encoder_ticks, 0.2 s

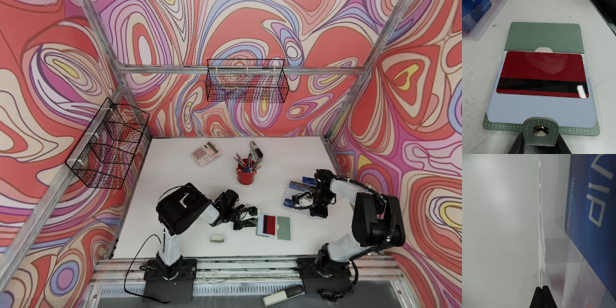R joints -6 90 48 -54 -1 -78, 213 -320 27, -12 3 -99, 94 -31 -13, 2. L joints -45 111 35 32 43 32, 184 -41 13, -10 -85 -51, -99 11 2, 21. Camera -124 74 888, 63 -1 -77, -2 -100 1
1981,3077,2594,1430,2039,1161,2,1536,3306,2444,2413,2535,2418,21

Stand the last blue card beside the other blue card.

1975,3096,2617,1435,2042,1156,0,1536,3306,2444,2413,2535,2418,14
